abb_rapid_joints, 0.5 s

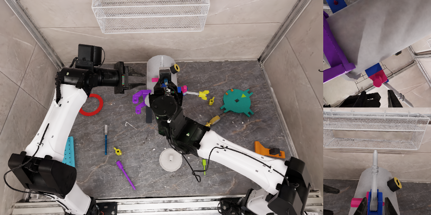R joints 55 98 80 8 52 7, 392 9 332, 99 3 -12, 3 -100 2, 23. L joints -10 105 105 -49 54 -103, 418 88 304, 22 -87 -44, 88 -2 48, 24. Camera 33 30 838, 45 -2 -89, -4 -100 0
T_ROB_R: MoveAbsJ [54.5,98.0,80.0,8.2,52.1,6.9], vmax, fine, tool0;
T_ROB_R: g_MoveTo 22.5;
T_ROB_L: MoveAbsJ [-9.6,105.3,104.8,-49.3,54.3,-103.2], vmax, fine, tool0;
T_ROB_L: g_MoveTo 24.2;

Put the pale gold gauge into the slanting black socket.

T_ROB_R: MoveAbsJ [50.7,87.2,72.2,-11.4,45.0,15.3], vmax, fine, tool0;
T_ROB_R: g_MoveTo 22.7;
T_ROB_L: MoveAbsJ [-11.8,101.2,110.5,-57.8,46.6,-87.7], vmax, fine, tool0;
T_ROB_L: g_MoveTo 23.8;
